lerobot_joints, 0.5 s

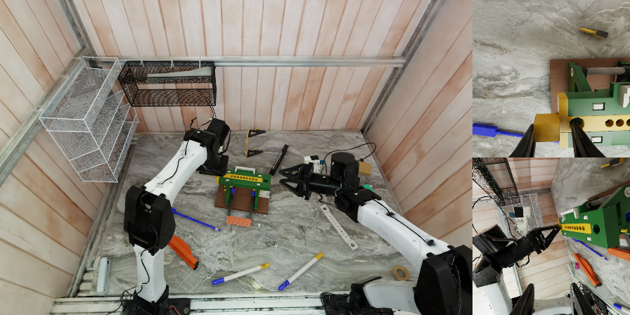R joints 16 75 48 3 -45 81, 328 -89 233, 42 86 -28, -26 -18 -95, 37. L joints -25 113 107 -68 -3 -13, 406 131 156, 27 -6 -96, -19 -98 1, 37. Camera -123 71 887, 63 -2 -78, -2 -100 0
{"right_j1.pos": 16.2, "right_j2.pos": 74.6, "right_j3.pos": 48.2, "right_j4.pos": 3.1, "right_j5.pos": -44.8, "right_j6.pos": 80.8, "right_grip.pos": 39, "left_j1.pos": -24.8, "left_j2.pos": 113.1, "left_j3.pos": 107.3, "left_j4.pos": -68.5, "left_j5.pos": -3.3, "left_j6.pos": -13.5, "left_grip.pos": 39}

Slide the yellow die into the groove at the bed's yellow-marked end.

{"right_j1.pos": 8.3, "right_j2.pos": 76.1, "right_j3.pos": 53.0, "right_j4.pos": -31.2, "right_j5.pos": -23.6, "right_j6.pos": 30.1, "right_grip.pos": 45, "left_j1.pos": -25.0, "left_j2.pos": 112.9, "left_j3.pos": 114.9, "left_j4.pos": -76.7, "left_j5.pos": -3.5, "left_j6.pos": -13.5, "left_grip.pos": 39}
